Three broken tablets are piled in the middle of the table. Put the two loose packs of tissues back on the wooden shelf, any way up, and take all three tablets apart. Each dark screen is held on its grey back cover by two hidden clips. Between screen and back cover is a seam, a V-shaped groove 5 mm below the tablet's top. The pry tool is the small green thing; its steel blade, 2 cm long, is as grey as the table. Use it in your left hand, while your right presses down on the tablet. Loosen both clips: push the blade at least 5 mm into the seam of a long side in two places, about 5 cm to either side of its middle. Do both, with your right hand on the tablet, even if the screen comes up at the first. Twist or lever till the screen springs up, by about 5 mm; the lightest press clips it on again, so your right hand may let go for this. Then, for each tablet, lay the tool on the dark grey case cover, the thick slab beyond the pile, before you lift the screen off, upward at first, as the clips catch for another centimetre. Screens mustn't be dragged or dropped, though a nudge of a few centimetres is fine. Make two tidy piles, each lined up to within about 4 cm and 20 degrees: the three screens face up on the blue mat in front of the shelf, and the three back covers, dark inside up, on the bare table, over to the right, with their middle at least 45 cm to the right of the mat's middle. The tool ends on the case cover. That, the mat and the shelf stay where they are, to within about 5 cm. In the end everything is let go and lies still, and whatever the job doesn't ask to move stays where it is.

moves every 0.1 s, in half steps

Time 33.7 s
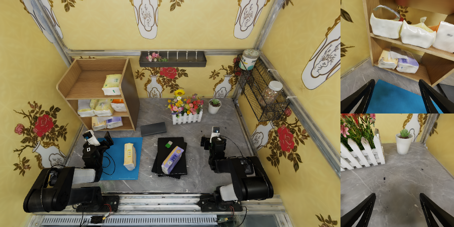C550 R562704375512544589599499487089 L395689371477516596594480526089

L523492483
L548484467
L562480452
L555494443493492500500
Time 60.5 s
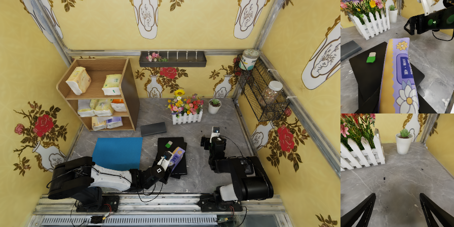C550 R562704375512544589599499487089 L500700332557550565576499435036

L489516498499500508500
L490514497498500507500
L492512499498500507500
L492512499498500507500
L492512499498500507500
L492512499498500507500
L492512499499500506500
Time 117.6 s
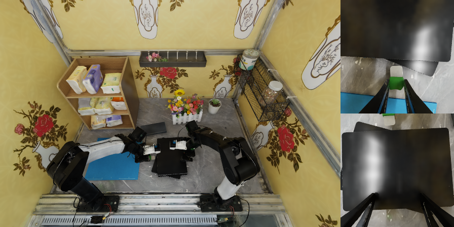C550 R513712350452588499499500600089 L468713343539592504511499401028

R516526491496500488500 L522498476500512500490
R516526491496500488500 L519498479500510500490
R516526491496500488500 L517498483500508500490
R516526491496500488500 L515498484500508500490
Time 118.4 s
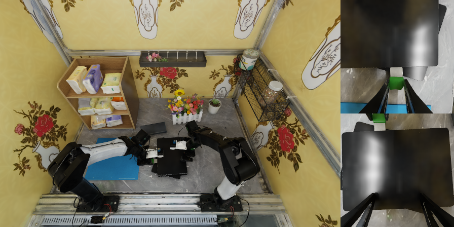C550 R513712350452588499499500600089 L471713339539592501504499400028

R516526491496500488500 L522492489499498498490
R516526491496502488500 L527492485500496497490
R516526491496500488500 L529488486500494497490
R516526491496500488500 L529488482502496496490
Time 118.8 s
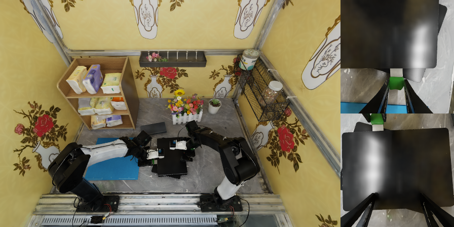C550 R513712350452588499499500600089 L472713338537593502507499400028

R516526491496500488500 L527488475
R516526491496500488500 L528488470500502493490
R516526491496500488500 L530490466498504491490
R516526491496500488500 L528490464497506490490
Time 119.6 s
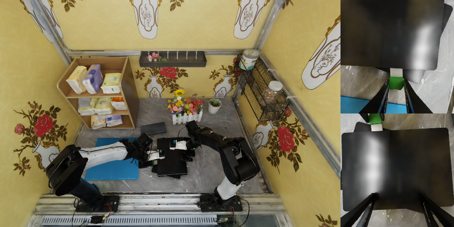C550 R513712350452588499499500600089 L472713337535594507511503401028

R516526491496500488500 L519498481493510490490
R516526491496500488500 L519498481492510489490
R516526491496500488500 L519496481492510489490
R516526491496500488500 L519496481493510490490
R516526491496500488500 L519498481493510490490
R516526491496500488500 L519496481493510490490
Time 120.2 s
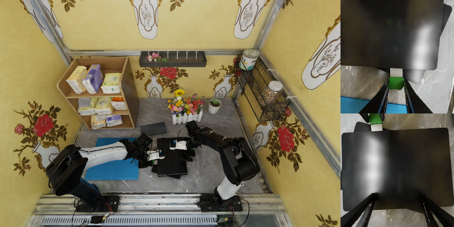C550 R513712350452588499499500600089 L472713337535593506511503401028

R516526491496502488500 L519496481493510490490
R516526491496502488500 L519496481493508490490
R516526491496500488500 L519496481493508490490
R516526491496500488500 L517496483493508490490
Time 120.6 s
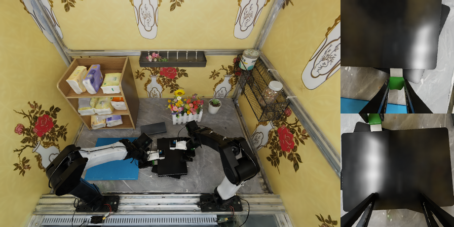C550 R513712350452588499499500600089 L472713336536593505510502401028

R514526492496500488500 L517496485494506492490
R514526492496502488500 L516496488495506494490
R514526492496502488500 L513496491498504494490
R514526492496500488500 L512496493498504494490
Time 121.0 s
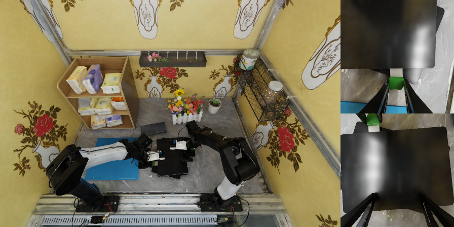C550 R513712350452588499498500600089 L473713335537593503508500400028

R514526492496500488500 L511496495
R514526492496500488500 L510496497
R514526492496502488500 L509496498
R514526492496502488500 L507496500
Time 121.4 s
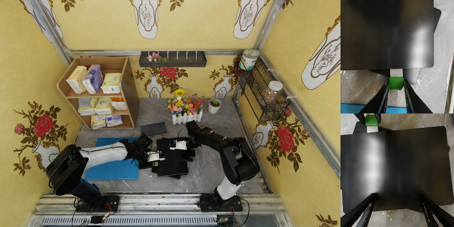C550 R513712350452588499498500600089 L473713334538592502507499400028

R514526492496502488500 L507496500
R514526492497500490500 L502496506
R514526492497500490500 L499496508
R514526492497500490500 L497496510
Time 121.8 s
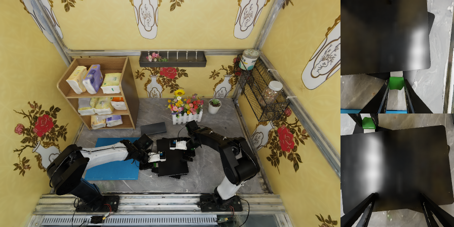C550 R513712350452588499499500600089 L475713333540592500505497400028

R514526492496502488500 L495496511504496502490
R514526492496502488500 L494496512504496502490
R514526492496502488500 L494496512520496503490
R514526492497500490500 L495494514534496505490
R514526492497500490500 L495494514546496506490
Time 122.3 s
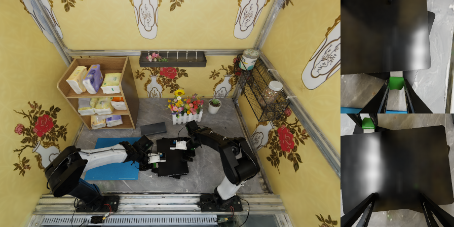C550 R513712350452588499499500600089 L475714333540591503505501400028

R514526492496500488500 L495492516554494505490
R514526492496502488500 L495492521556494506490
R514526492496502488500 L495492524558494507490
R514526492498502487500 L495490526559492506490
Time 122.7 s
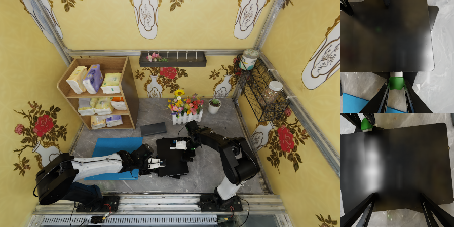C550 R513711350452588499499500600089 L475713332540588526503526404028

R514526492498500487500 L495490526559492506490
R514528492498500487500 L494492529546492506490
R514528492498500487500 L494494529532490504490
R514528492499500488500 L491494529522490503490
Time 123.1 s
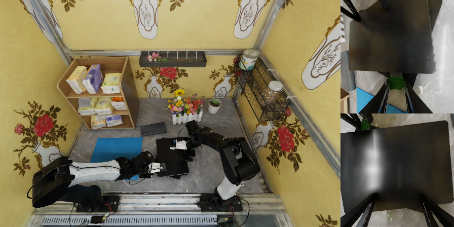C550 R513711350452588499499501600089 L475713332539584538502541409028

R514528492499500488500 L488492528518490501490
R511512495498500487500 L488492528517490503490
R509500496498500487500 L488492528517490503490
R508494497499500488500 L488492528517490503490
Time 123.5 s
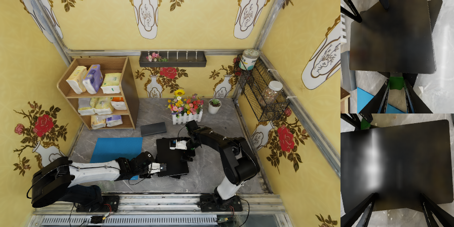C550 R513711350453588499499501600089 L475712332540583539502542409028

R505486496497500490500 L487494527508490504490
R502478499498500491500 L486494528502490503490
R500472500 L486494528498490504490
R494468502 L484494529496488505490
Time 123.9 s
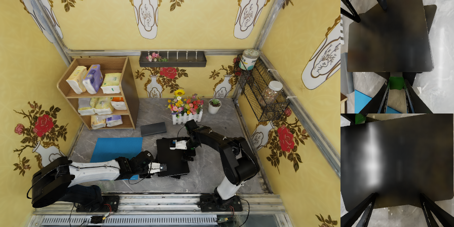C550 R515711350458591499499501600089 L476712331542584535502538407028

R488462501 L482496530495488506490
R486462501 L482498530499488508490
R486466501 L480500530489488508490
R486470501500500507500 L480500530479488508490
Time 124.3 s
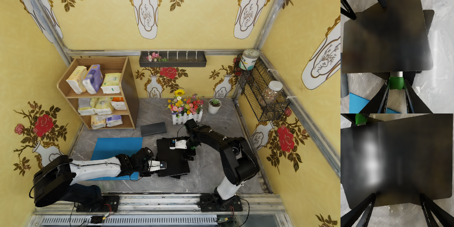C550 R515710350460592498499502600089 L476712331543586528502529404028

R485470503500500507500 L480500530469488508490
R485470503502500506500 L479504525463490507490
R485470503502500506500 L477506517459494508490
R485474503503500508500 L475508513459494508490
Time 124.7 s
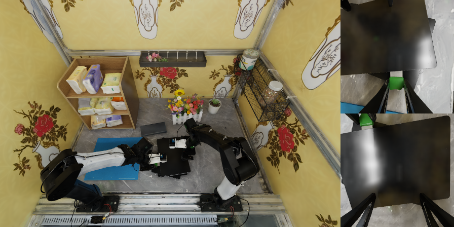C550 R514709351460592499499501600089 L477711334544589510505508400028

R489480498502500506500 L474510509471496511490
R493484498500500507500 L475510503485496511490
R493488498 L475510503495496514490
R496492501 L473510507499494513490
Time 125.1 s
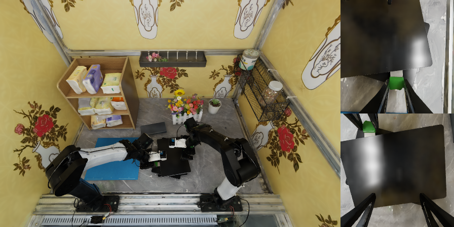C550 R513707351458591499499501600089 L477711333545589500504498400028

R497496502 L472510513501494514490
L472510513503494515490
L475510513502494513490
L478510514504494512490
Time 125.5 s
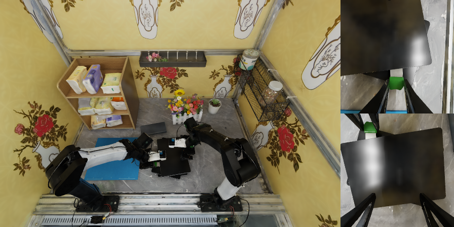C550 R513706351457590498499501600089 L476711333544590499504497400028

L482510513504494509490
L489506508503496508490
L494504505
L497502502
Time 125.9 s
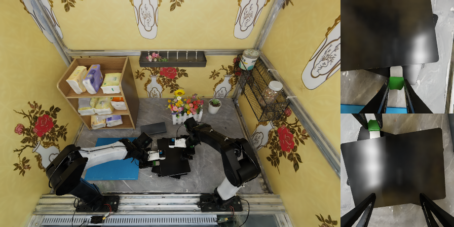C550 R513706351457590498499501600089 L474712335540592502506499400028

hold
hold
hold
L486500498
L471500494
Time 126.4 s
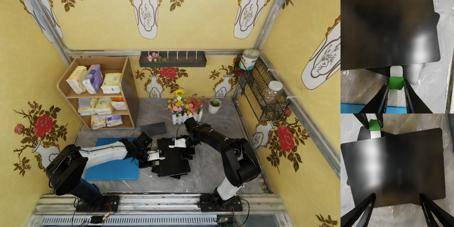C550 R513706351457590498499501600089 L473712336539592502507500400028

L456494495
L450486492
L459458515
L470438534499506496490
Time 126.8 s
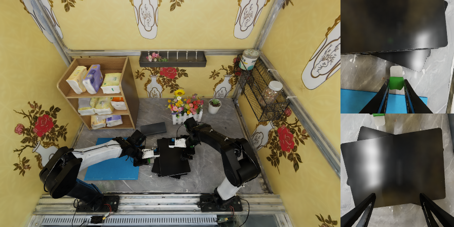C550 R513706351457590498499501600089 L466711338538592504510500400028

L490444557499496496490
L507458567498488494490
L510486565493480498490
L510504565490474500490
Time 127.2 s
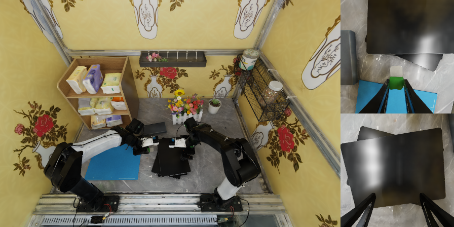C550 R513706351457590498499501600089 L466703353539592509517502401028

L513504572493470498490
L516500580496466498490
L511500559498472497490
L511500562499470498490
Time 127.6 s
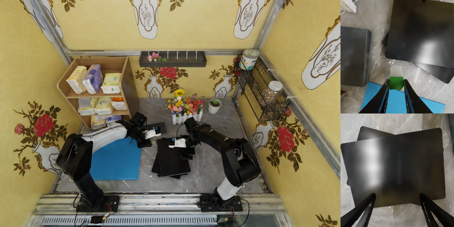C550 R513706351457590498499501600089 L468704364537592512531500405028

L511500569499468498490
L515500588499464498490
L508500568499472498490
L506502565499470498490
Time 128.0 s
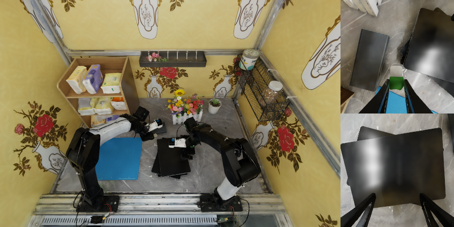C550 R513706351457590498499501600089 L470704376536592517544500410028

L508502568497468500490
L513502585497464500490
L508504566498470501490
L503508558498470501490
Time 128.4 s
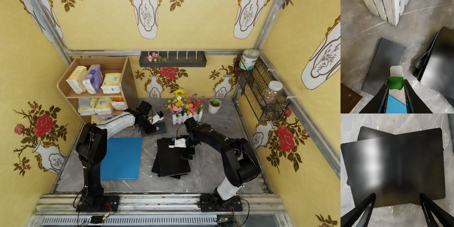C550 R513706351457590498499501600089 L472704388533591523556500417028

L502510550496472501490
L504512556497472500490
L502512550497474500490
L499512533497478502490
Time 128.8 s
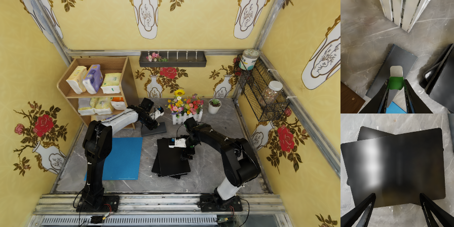C550 R513706351457590498499501600089 L473705396530592526565500424028

L500516520497486502490
L498522511498490501490
L499526506498494501490
L498522504
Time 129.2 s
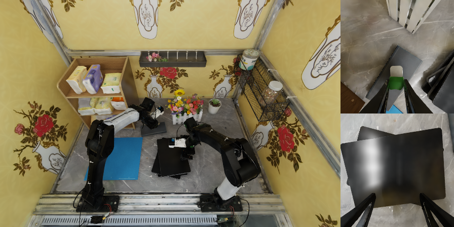C550 R513706351457590498499501600089 L473707398529592527568500427028

L500524503
L500526503
L498532501
L497538500
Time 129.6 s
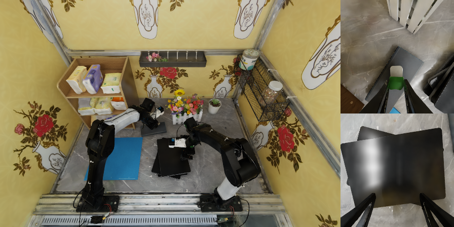C550 R513706351457590498499501600089 L473708399529592527568500427028

L497534500
L498526501
L498518501499498498525
L498516501499498498525
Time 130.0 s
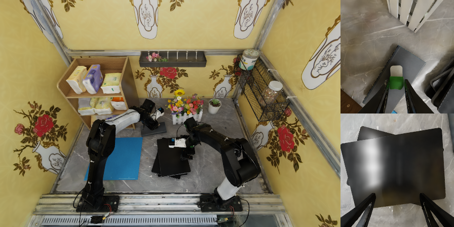C550 R513706351457590498499501600089 L473710399529592527568500427041

L499516498499498498521
L499516498
L500514497
L502508499
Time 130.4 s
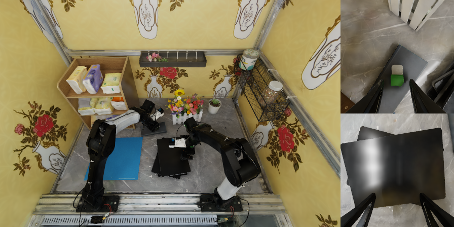C550 R513706351457590498499501600089 L473711399529592527569500427052

L502504499
hold
hold
hold
hold
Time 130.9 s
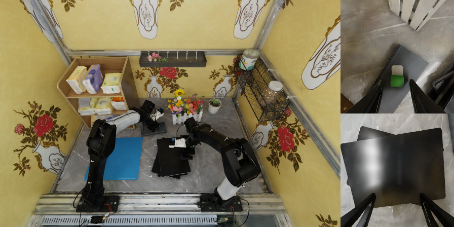C550 R513706351457590498499501600089 L473712399529592527569500428052

L501474494499500498483
L501446492497498500483
L500444470489490488491
L504440455483482477500
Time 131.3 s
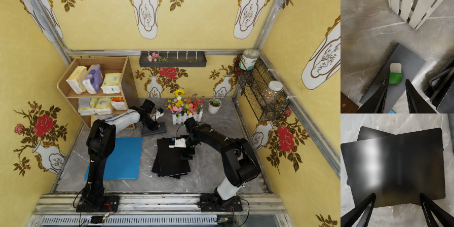C550 R513706351457590498499501600089 L473711398528593525570497429035

L504446435478474469500
L503444426476470463500
L507444428476468461500
L512444432476468458500
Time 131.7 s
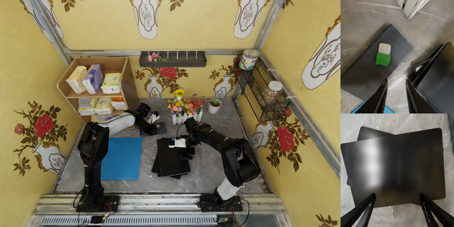C550 R513706351457590498499501600089 L471709384539591514579475444035

L516446437478468457500
L517446438478468457500
L518446440478468457500
L517444443480468455500
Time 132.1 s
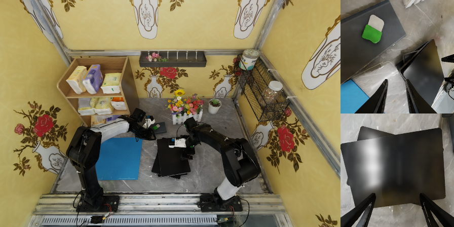C550 R513706351457590498499501600089 L471707372552585508581454463035

L517446443480468455500
L516446441480468455500
R504504499500496500500 L517446443480468455500
R510508500500492500500 L519446444480468455500
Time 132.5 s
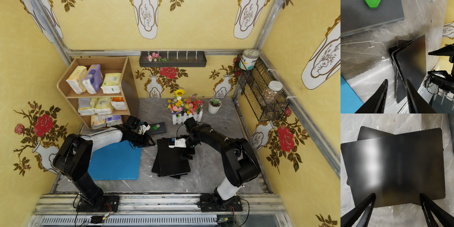C550 R513706351457590498498501600089 L471705360565576506576437485035

R513512501500488500500 L519446449480468455500
R514516499500484500500 L521448450480468455500
R510516497497488500500 L520452470488478464500
R509518496497486500500 L526466488493476470500
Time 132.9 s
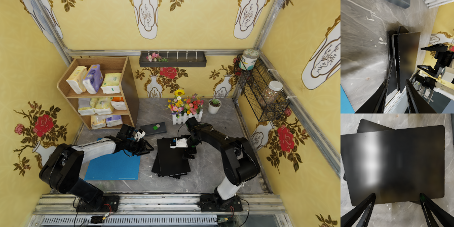C550 R515707351457590498494499600089 L471704351574567508567426505035

R511518495496486501500 L532480504498472474500
R512518496496484501500 L532492506502474479500
R511518495496486501500 L529492516507480485500
R507516492497486502500 L525482531513484491500
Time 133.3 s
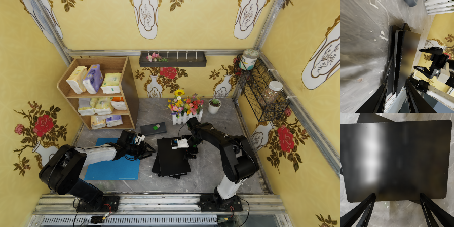C550 R517709352459591496488499599089 L474706350578561514558421518035

R503512490495490504500 L522486531514490492500
R501510492494492502500 L517498520510494497500
R497510490492496503500 L514504512509498498500
R497510490492496503500 L514504509507498500500
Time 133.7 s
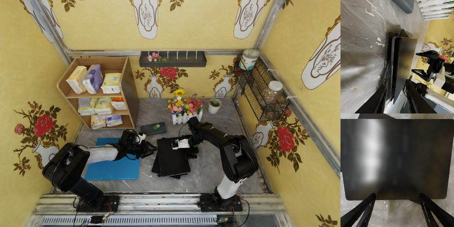C550 R518709352459591495485498599089 L475707352579559518556419518035

R497508490492498503500 L515504507509500498500
R497508490492498503500 L515504507507500500500
R498506491494498502500 L512500506508500501500
R498504494 L509494506508500501500
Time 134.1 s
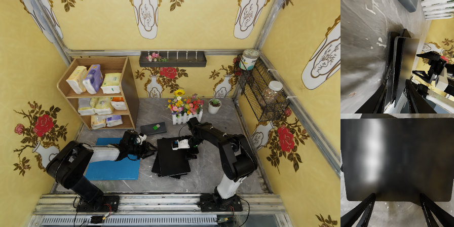C550 R517710351458591493484501599089 L476709352579559518556419519035

L508490507510500500500
L508490507509500498500
L506490505509500498500
L505492504507500500500
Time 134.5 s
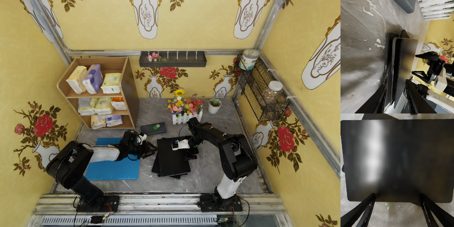C550 R517710351458590492484501599089 L477709353579558519556419517035

L505494504506500501500
L504494502
L502494503
L502492503
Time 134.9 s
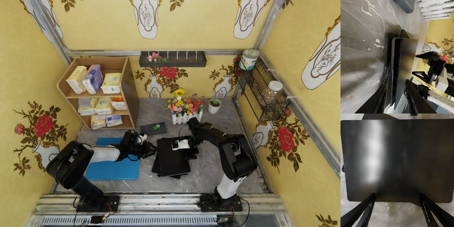C550 R517710351458590492484501599089 L477709353579559519556419517035

L501492502
L501492502
L501494502
L501492502
L501494502
L501494502
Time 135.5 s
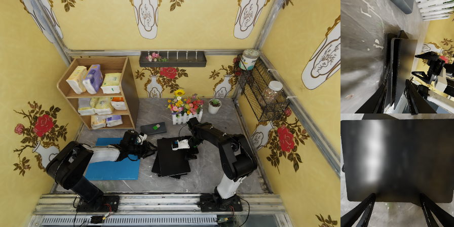C550 R517710351458590492484501599089 L477708353579558520556419516035

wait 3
L508498494500504500500
L514498485500506500500
R502506499 L519498479500508500500
R502510499 L521498477500510500500
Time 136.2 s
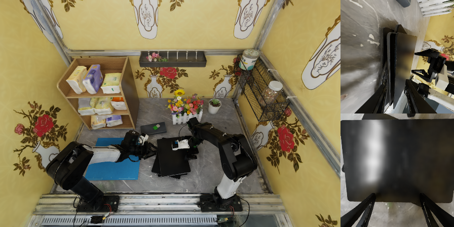C550 R517710351458590492484501599089 L479708351579558518557419514035

R505516496 L519500479500508500500
R508518497 L519502479500508500500
R509522496 L519502479500510500500
R509522496 L519500479500508500500
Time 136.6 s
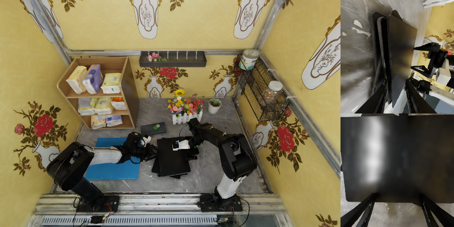C550 R518711351457590492484502599089 L483708347580558514557419511035

R508520494 L522500489
R507520492 L526498495
R508520491 L524492505501500492500
R508520491 L522490509503498483500
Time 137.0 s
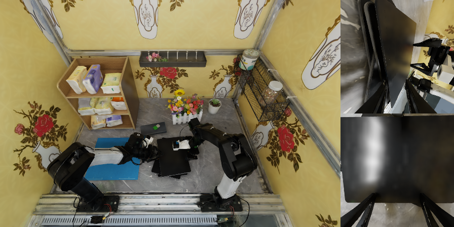C550 R518711351456590492484501599089 L485707345581558512557418509035

R507520490 L520482510505498469487
R507520490 L520474507506500458487
R509518488 L523460508509502449492
R510518490498502494500 L528444507512506442500
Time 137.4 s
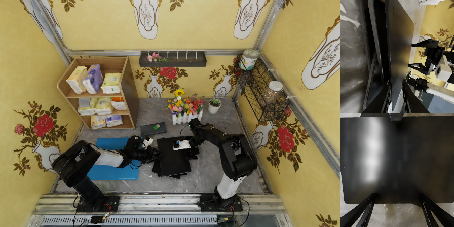C550 R518712351455589493484500599089 L486709345586548515547412511023

R520490493498502494500 L523448508512506449477
R528462497498500494500 L520454507512508459478
R524456499 L518456507514508468492
R519456499495512494460 L512464506508504477493
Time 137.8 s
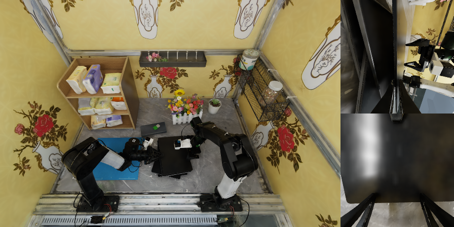C550 R520709351457590491485503599079 L488707346592536515535407508008

R516462501494524492460 L505470504507504482493
R514470502493538490460 L504474502507504485493
R512472506492546489480 L504478502505504486493
R509476508492552489490 L502466503506504488493
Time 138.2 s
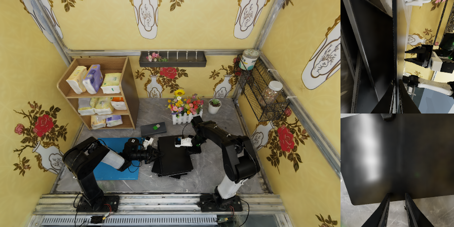C550 R522707351460591493500508600030 L488705346593533515532406508008

R510478507491554487500 L501454502506504491493
R510482507489556488500 L493444500507502492493
R509482506489556488500 L487432499507502492493
R508484504491552487500 L473440497507502492493
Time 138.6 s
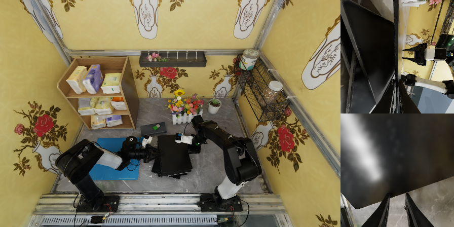C550 R524706352463593497526514595030 L486700346594531515530405508007

R507486502492546489500 L466454495505504494494
R505486504495538489500 L467470492505504496494
R504486502497530492500 L476474491506506495494
R504484502497534492500 L487482489506506498494
